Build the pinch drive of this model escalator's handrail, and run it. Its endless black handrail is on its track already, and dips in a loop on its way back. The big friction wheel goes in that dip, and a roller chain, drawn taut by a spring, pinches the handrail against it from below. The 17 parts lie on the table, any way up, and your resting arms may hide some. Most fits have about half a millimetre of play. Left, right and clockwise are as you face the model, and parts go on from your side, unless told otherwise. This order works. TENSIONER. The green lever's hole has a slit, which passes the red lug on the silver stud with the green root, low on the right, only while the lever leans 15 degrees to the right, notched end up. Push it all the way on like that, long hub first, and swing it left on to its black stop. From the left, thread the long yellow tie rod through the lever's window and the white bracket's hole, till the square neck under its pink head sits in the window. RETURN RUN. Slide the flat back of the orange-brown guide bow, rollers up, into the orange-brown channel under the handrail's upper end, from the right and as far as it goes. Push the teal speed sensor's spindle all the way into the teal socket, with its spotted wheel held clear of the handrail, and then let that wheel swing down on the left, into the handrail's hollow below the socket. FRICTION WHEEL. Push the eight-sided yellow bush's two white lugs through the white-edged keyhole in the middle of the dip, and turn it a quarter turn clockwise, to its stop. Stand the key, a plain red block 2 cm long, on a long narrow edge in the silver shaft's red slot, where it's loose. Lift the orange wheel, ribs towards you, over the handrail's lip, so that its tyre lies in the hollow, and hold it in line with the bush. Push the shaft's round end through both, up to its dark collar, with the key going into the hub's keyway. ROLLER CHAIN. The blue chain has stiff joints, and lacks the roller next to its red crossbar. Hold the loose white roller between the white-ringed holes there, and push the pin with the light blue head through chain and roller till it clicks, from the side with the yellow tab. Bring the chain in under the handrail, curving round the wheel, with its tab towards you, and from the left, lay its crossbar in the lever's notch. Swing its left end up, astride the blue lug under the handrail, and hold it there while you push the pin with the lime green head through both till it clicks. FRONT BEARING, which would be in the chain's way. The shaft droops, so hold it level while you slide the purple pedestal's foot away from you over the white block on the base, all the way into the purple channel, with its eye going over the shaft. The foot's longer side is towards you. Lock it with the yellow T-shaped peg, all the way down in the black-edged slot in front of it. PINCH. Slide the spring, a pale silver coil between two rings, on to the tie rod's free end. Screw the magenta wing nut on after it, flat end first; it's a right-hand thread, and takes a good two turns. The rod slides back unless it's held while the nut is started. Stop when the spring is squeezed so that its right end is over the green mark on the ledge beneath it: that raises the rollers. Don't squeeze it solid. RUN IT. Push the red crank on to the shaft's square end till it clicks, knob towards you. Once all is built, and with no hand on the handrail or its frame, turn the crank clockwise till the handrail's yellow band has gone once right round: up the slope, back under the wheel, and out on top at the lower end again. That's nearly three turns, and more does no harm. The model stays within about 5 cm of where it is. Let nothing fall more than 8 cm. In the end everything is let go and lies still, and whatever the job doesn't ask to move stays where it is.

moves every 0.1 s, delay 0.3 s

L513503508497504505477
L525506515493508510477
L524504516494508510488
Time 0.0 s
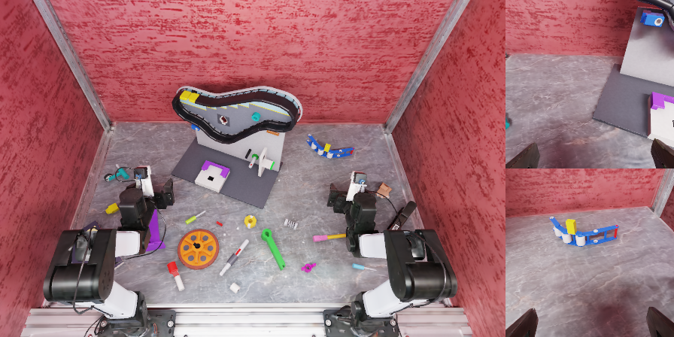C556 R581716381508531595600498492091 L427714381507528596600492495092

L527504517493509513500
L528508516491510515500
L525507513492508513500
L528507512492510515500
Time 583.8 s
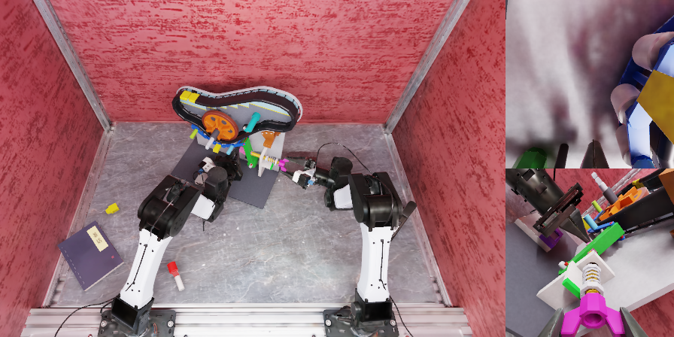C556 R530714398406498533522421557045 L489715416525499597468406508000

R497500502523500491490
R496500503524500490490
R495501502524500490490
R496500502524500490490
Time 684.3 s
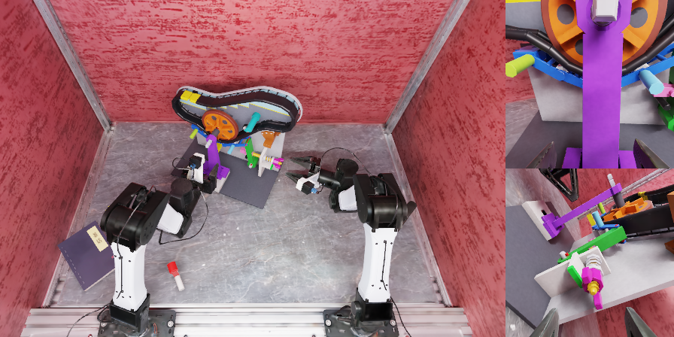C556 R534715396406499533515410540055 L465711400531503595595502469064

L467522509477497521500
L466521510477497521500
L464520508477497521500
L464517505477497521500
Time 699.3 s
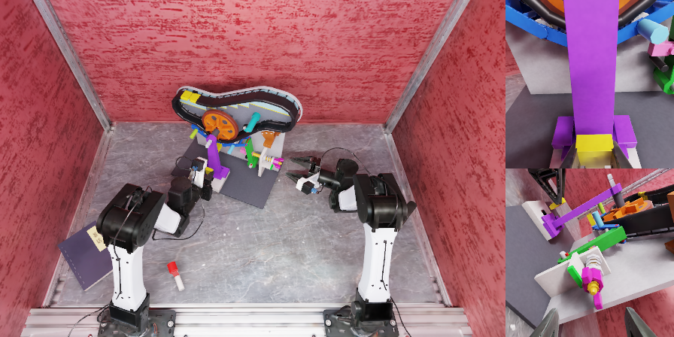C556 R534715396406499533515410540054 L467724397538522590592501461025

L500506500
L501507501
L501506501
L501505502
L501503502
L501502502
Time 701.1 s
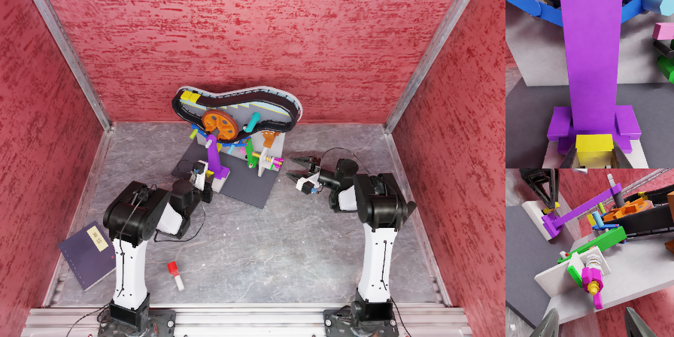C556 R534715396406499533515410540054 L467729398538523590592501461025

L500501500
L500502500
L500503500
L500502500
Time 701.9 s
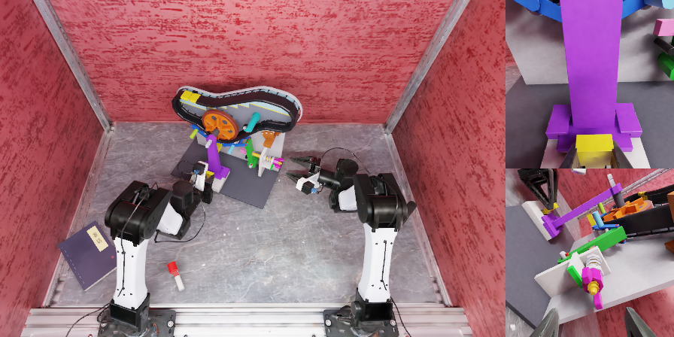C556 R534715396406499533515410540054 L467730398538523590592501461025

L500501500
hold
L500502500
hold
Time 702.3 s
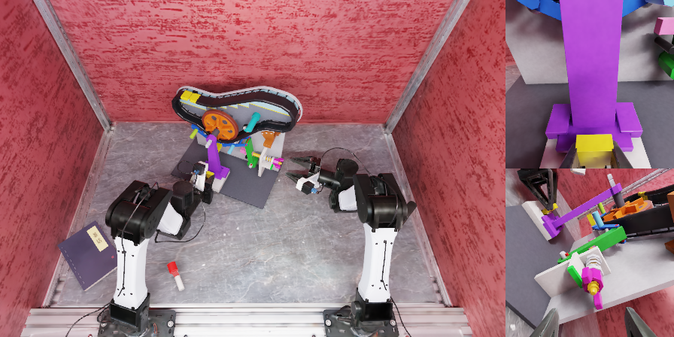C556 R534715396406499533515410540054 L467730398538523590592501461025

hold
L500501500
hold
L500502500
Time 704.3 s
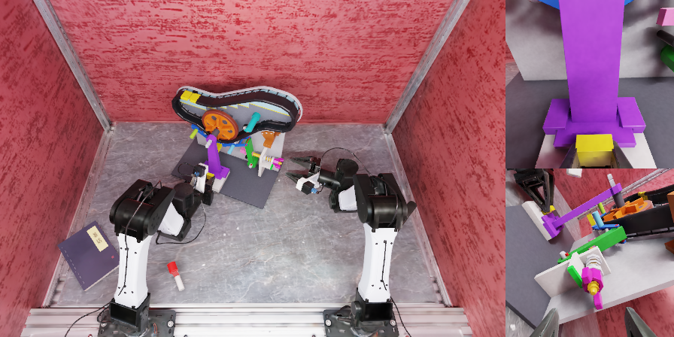C556 R534715396406499533515410540054 L467733398538522590592501461025

L498522494493500503490
L500500500500500500490
hold
hold
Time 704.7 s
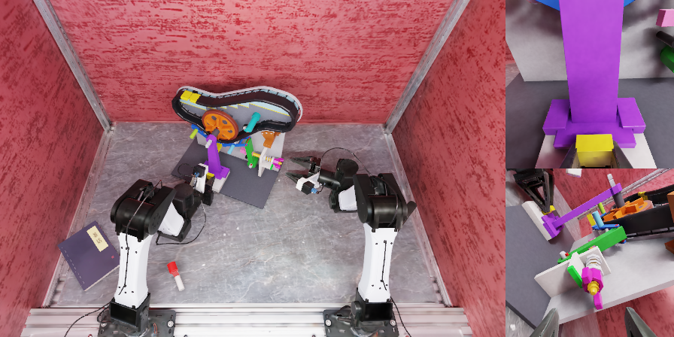C556 R534715396406499533515410540054 L467733398538521590592501461025

hold
L500501500500500500514
L500501500500500500509
L500501500500500500508
hold
L500502499
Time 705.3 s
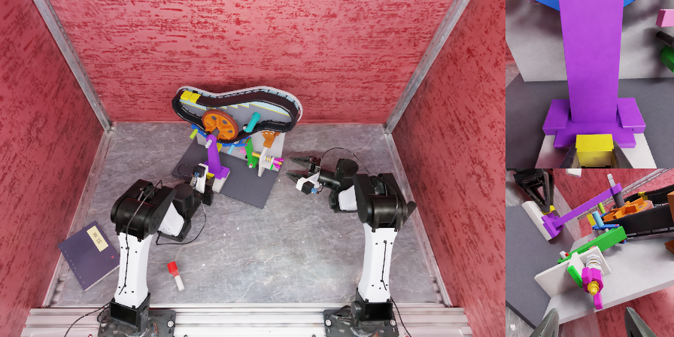C556 R534715396406499533515410540054 L467732398538521590592501461031

L500502499
L500502499
L499502499
L500502499
L500502499
L500502499
L500502499
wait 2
R505488493497501501509 L493494488
R511477487494501501509 L487486478
R509470483490502502505 L479472475499499498500
R504464485488501503500 L477460481500500495500
R497472486486501504500 L475455489501500493500
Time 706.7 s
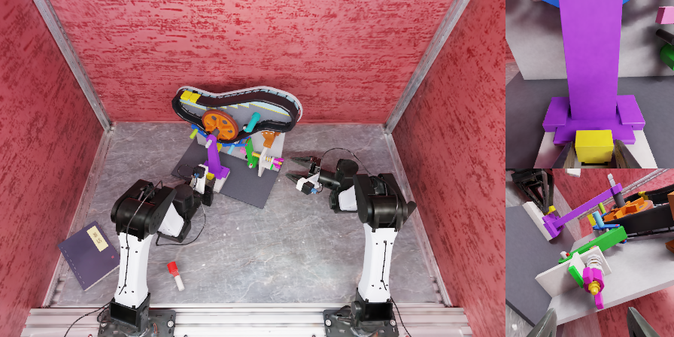C556 R535715395406500533515410542060 L467733396538522590592501461035

R489487490482501504500 L474459489500501491500
R482497494479502504500 L476467485497502491500
R476499497479502504500 L477470484495503490500
R472499499478504504500 L474470488494504487500
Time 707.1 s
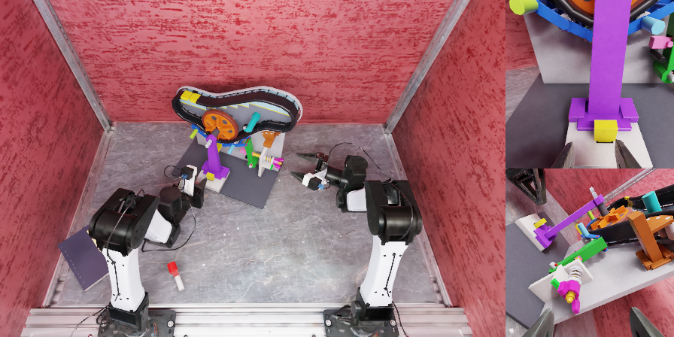C556 R537704392406500535517413546063 L461724390537520591593499462035

R471497500478505504500 L472472492494504484500
R475496502481506504500 L475480494493504484500
R473496502481506503500 L476481497492505482500
R471496503480507503500 L475477501493506481500
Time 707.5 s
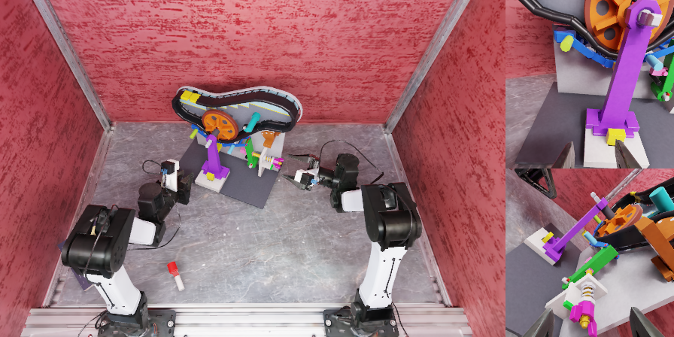C556 R529703390406504535520426564063 L450711387539516591592488463035

R473494503483506502500 L477474504496506483500
R472492502483506502500 L476471503497506482500
R471493501483507502500 L475471500496507482500
R472493500484507502500 L474471499496506483500
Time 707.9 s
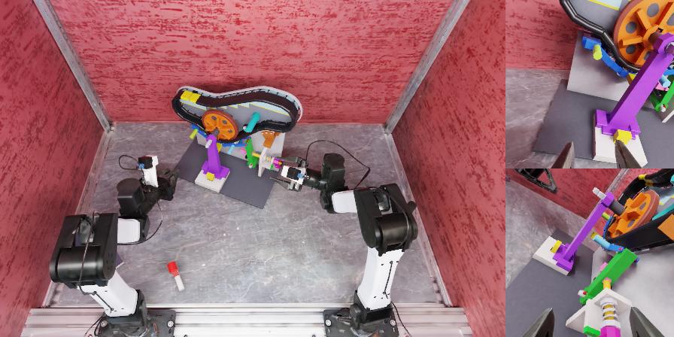C556 R519705389408510537524441577063 L439707388542516590588470464035

R467494496483507501500 L471469497497506483500
R465495495481508501500 L472468493497507483500
R472493497485508501500 L479472492498506486500
R471493494485508500500 L483474492498506489500
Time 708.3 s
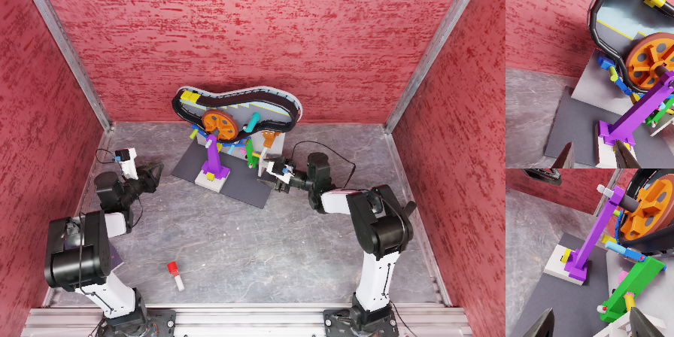C556 R509706387409517538527455585063 L428701389545512588581453465035

R470495492484510500500 L487476491498506490500
R472493493486509500500 L489477492499505492500
R469493488486509500500 L492480494501503495500
R470493487485510499500 L499483495501503498500
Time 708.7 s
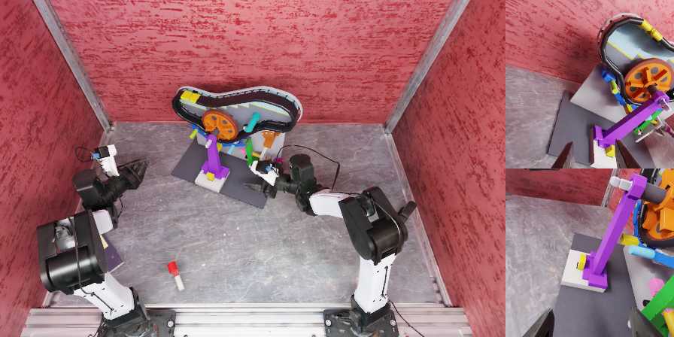C556 R499709384411526539531471590063 L419696388549509587573441465035

R472492488487510499500 L502484497502503499500
R470491484487510499500 L500484497503502500500
R471492481487511498500 L499484498503501501500
R472492480487512498500 L499484498503501501500
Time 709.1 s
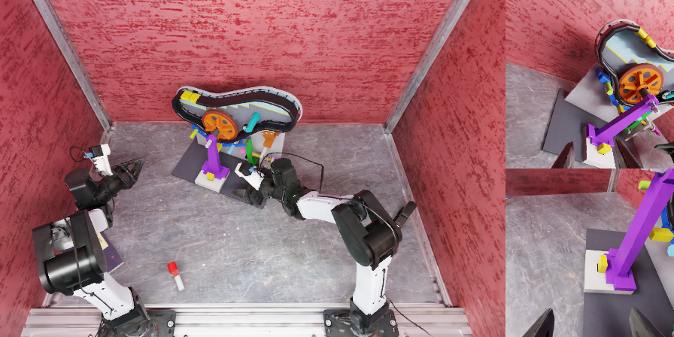C556 R490711379414534539536484592063 L417695387551508586568436465035

R472491476488512497500 L499486499503500501500
R474490475489513497500 L499491499
R476490474490514497500
R478489472491514497500
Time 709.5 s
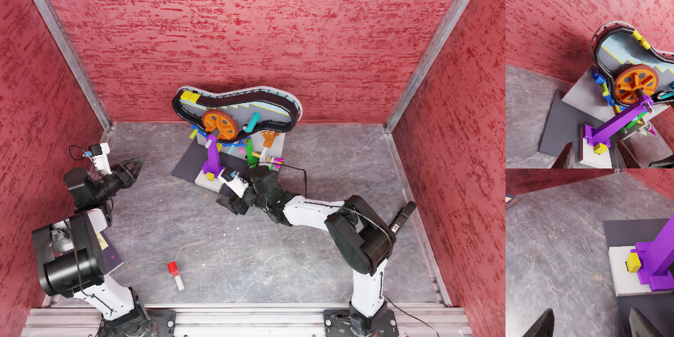C556 R478714370420545539542497591063 L417692387552506585568436463035

R479488471492515497500
R481487471493515497500
R484485469495515497500
R486485468496516497500
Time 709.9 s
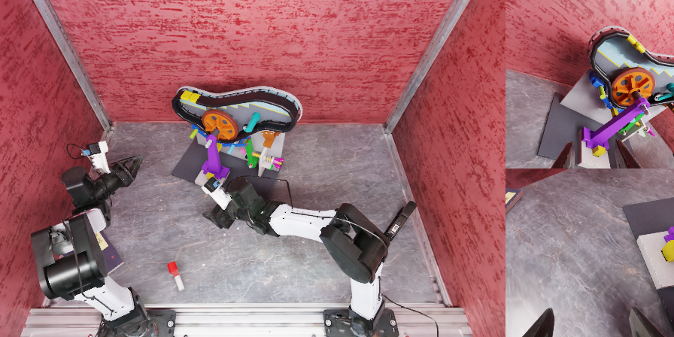C556 R469716358427555539550505587063 L417691386552506585568437463035

R489485468497516497500
R490483467499516498500
R493481467500516499500
R495481467501516499500
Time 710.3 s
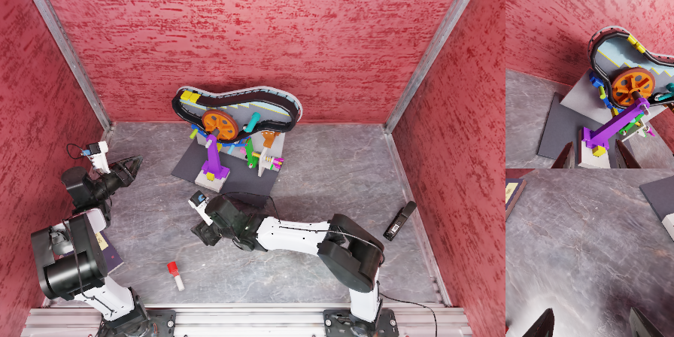C556 R463717345435563542559507581063 L417691386552506585568437463035

R497478467503516500500
R498476467505516501500
R499476467506516501500
R501475467507516502500
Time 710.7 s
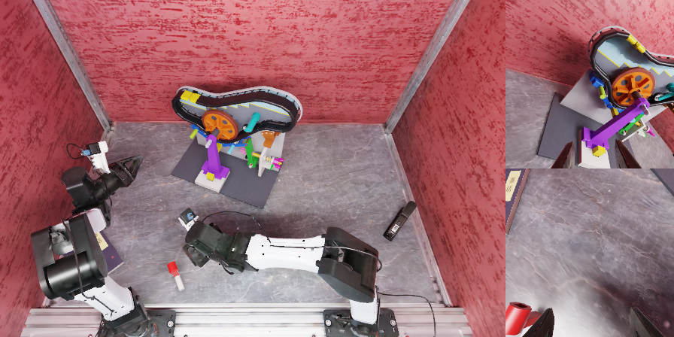C556 R459716331443568547567505574063 L417691386552506585568437463035

R502474467509516503500
R504477468510516503500
R502485468512516505500
R498494469514516506500
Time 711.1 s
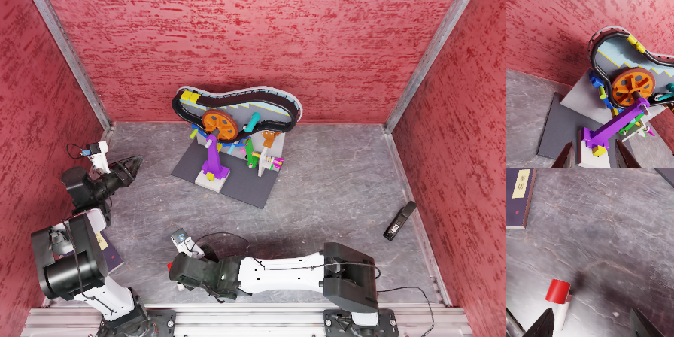C556 R457713317449566555574501567063 L417691386552506585568437463035

R498502477513515505500
R496512489513513504500
R494513500511512505500
R492511504511510506500
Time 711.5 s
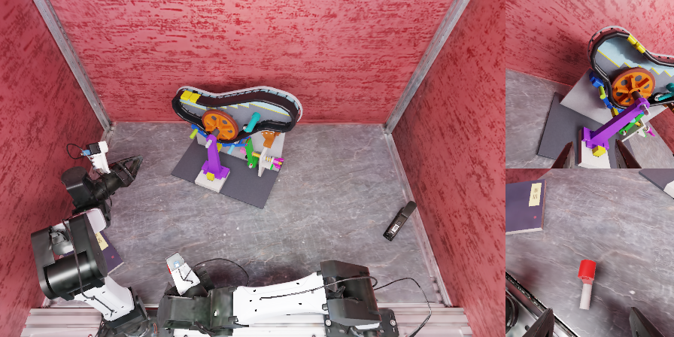C556 R456709303452559565580499560063 L417691386552506585568437463035

R490506504509508507500
R490500507507506507500
R490496508505504506500
R490495509504503505500
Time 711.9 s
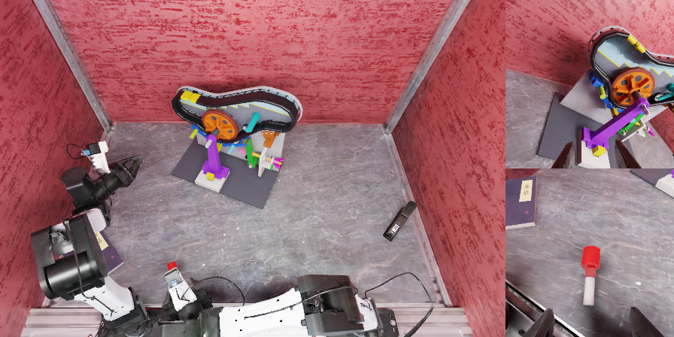C556 R455717300457553573585495553063 L417691386552506585568437463035

R492496511504503504500
R493498511504503503500
R494500513504503502500
R494500513504502501500
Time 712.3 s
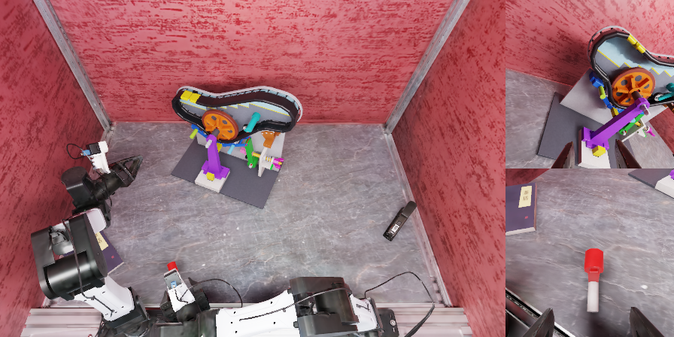C556 R453718300457550575586497552063 L417691386552506585568437463035

R495499510504502500500
R495498507504502500500
R496497505504501500500
R497497504504501500500
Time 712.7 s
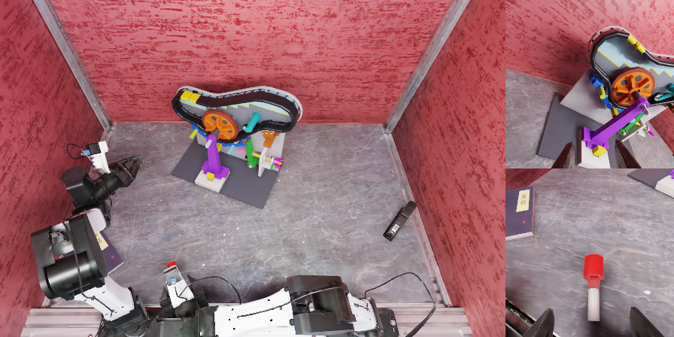C556 R452719303457549576586499550063 L417691386552506585568437463035

R498497504504501500500
R498497504504501500500
R499498504503501500500
R499498503
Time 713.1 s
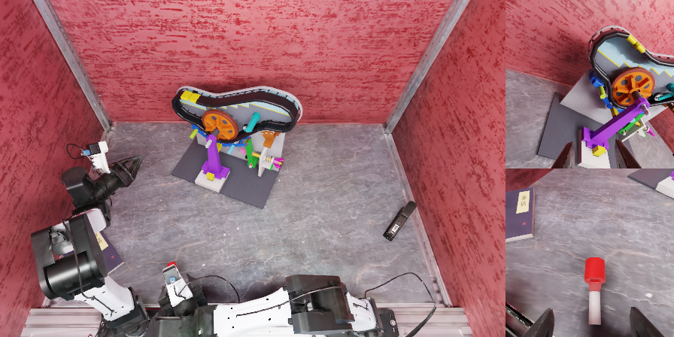C556 R451719303457549576586499550063 L417691386552506585568437463035

R499498502
R499498501
hold
hold
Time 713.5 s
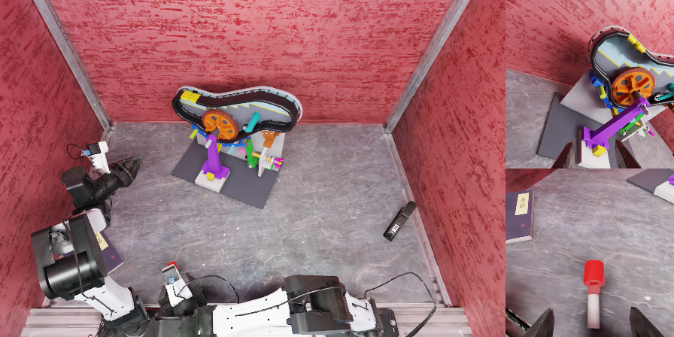C556 R451719304457547577587497550063 L417691386552506585568437463035

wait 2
R500502502
R499504504
R497506506
R496507507500501500500
R495508509
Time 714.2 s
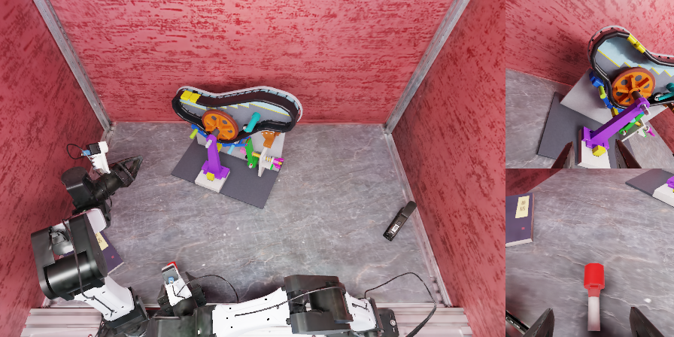C556 R451718305457546578587497549063 L417691386552506585568437463035

R493508510
R493508511
R492508511
R493506506
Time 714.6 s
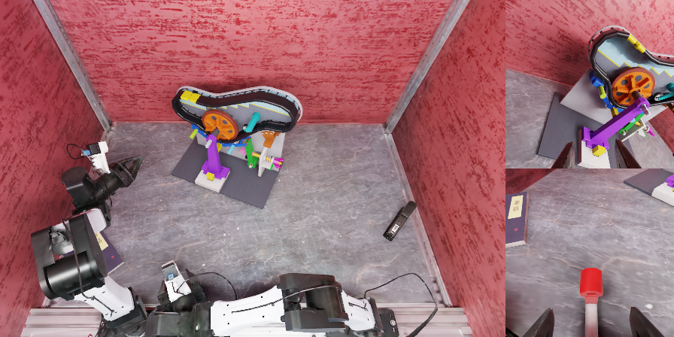C556 R450721308459546579588496548063 L417691386552506585568437463035

R492505504
R491505503498498501500
R490505504498498501500
R493505502497498501500
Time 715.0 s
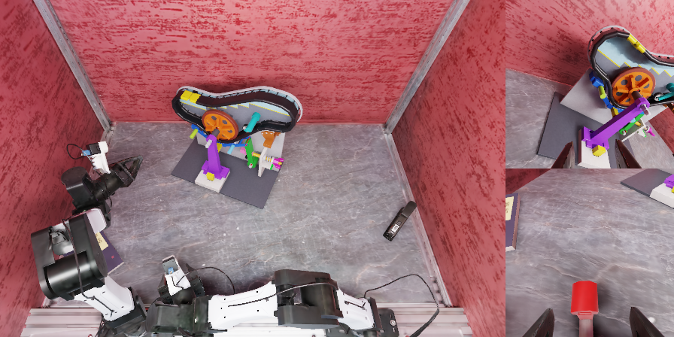C556 R449723312460545580588495546063 L417691386552506585568437463035

R494506501497497500500
R493506501497497500500
R492507501497497500500
R492508502497497500500
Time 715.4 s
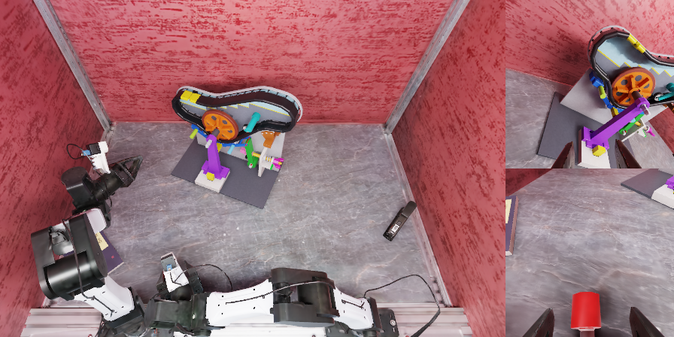C556 R448724314461545580589496546063 L417691386552506585568437463035

R494506500497497501500
R495504498497497501500
R495502496498497501500
R496503496498498500500
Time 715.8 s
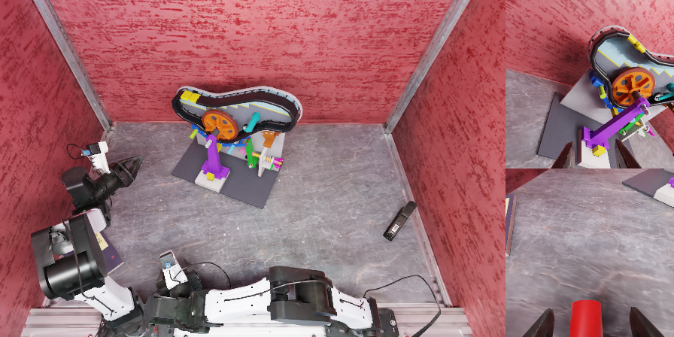C556 R447726316461545580589495546063 L417691386552506585568437463035

R497503496498498500500
R497503496497498500500
R498503496498498500500
R499502496
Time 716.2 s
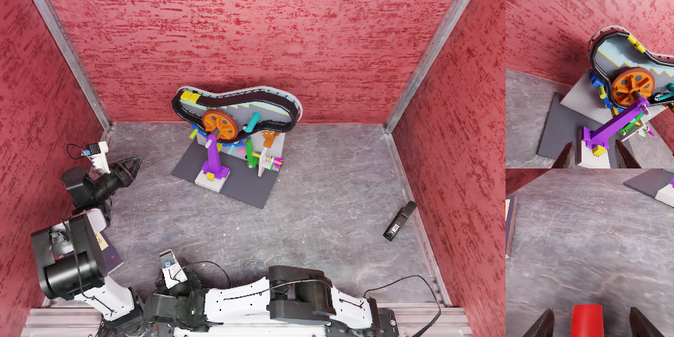C556 R446725317460545580588496546063 L417691386552506585568437463035

R499501497
R500501499
hold
R501500500500500500460
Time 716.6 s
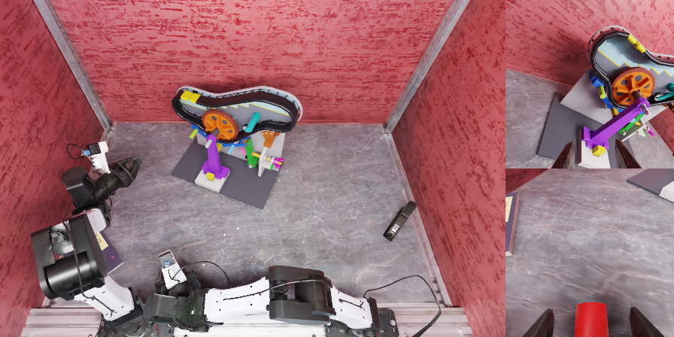C556 R446726316459546579588497548063 L417691386552506585568437463035

R501500500500500500460
R501500500500500500460
R501500500500500500476
R501500500500500500477
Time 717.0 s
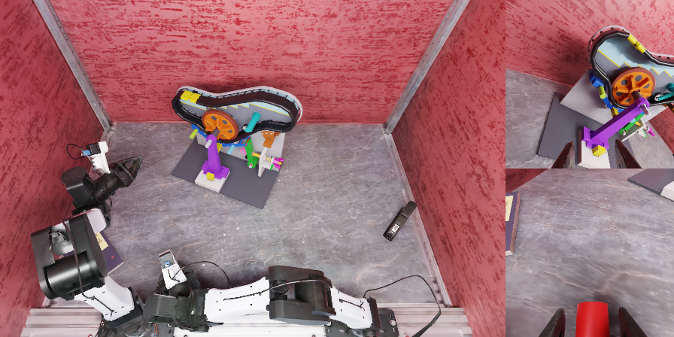C556 R445726316459546578588497548034 L417691386552506585568437463035

R501500500500500500478
R501500500500500500478
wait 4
R500484500
R499468500
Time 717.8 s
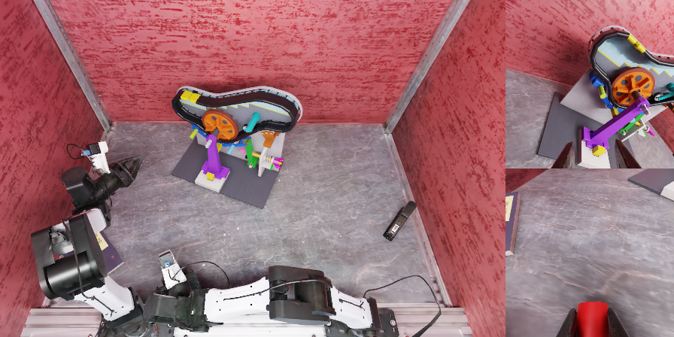C556 R445726316459546578588497548023 L417691386552506585568437463035

R499449505499502503490
R498430509499504507490
R495431517498508516490
R496442526498512522490
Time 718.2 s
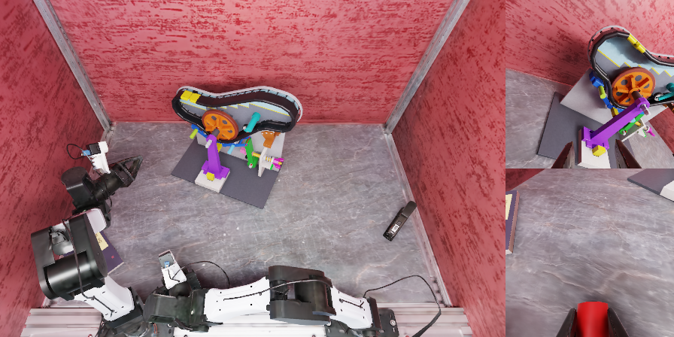C556 R446726316460547578588495548023 L417691386552506585568437463035

R498462532497514524490
R498474533498515526490
R497474533498515528490
R497475532499515530490
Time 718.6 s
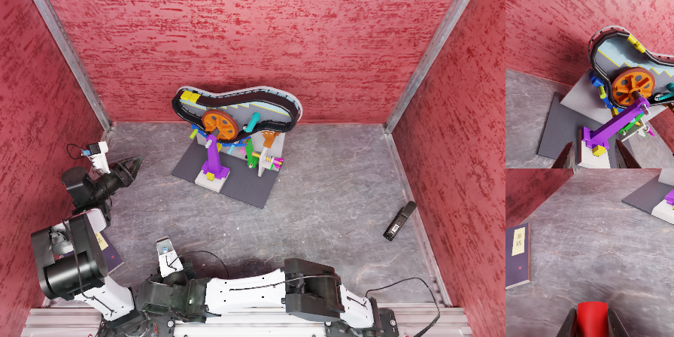C556 R444711319459545579590505544023 L417691386552506585568437463035

R500477533499515529490
R502478534499516530490
R502477534500516530490
R503478534500516530490
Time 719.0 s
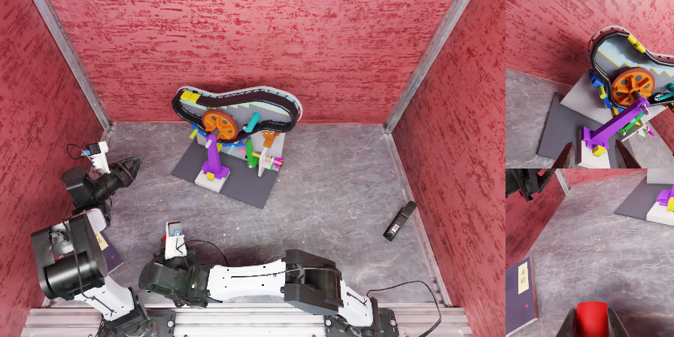C556 R444708329460539583591526532023 L417691386552506585568437463035

R505481534500515529490
R506484534500515529490
R507487535500514528490
R508488535501514528490
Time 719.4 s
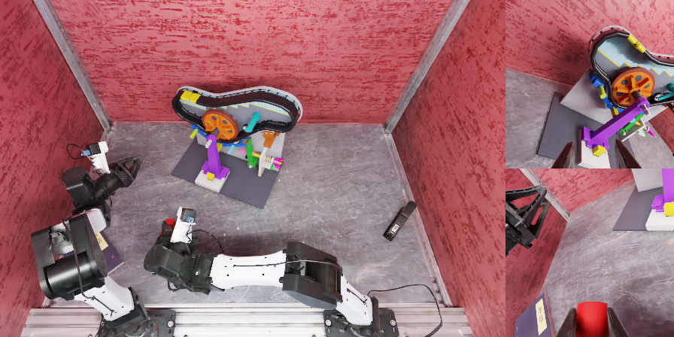C556 R445702340463530588583553517023 L417691386552506585568437463035

R509489535501514528490
R510489535501513529490
R511488535501513529490
R512487535502512529490
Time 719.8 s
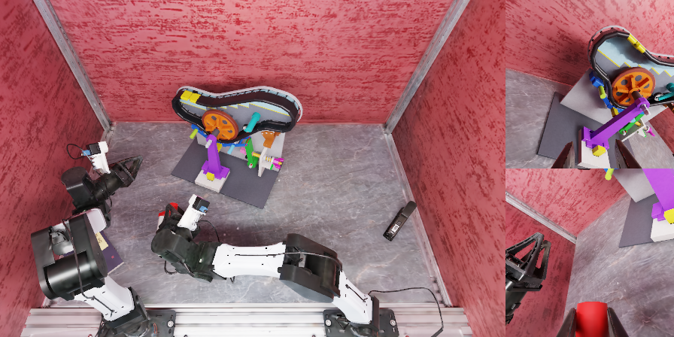C556 R448699351468522592568573507023 L417691386552506585568437463035

R513487535502512529490
R513487535503512530490
R514487534503511529490
R514485533504510529490
